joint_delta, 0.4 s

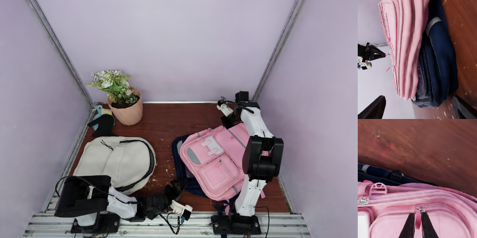R joints -5 110 96 -53 -13 -32, 456 -308 146, 39 20 -90, 49 -87 2, 7. L joints -83 102 28 50 -33 78, 141 -73 74, 64 -69 -35, -22 27 -94, 84. Camera -120 -71 876, 64 2 -77, 1 -100 -1

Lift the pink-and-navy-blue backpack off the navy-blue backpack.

R500500500500500501493 L499488500505494497501
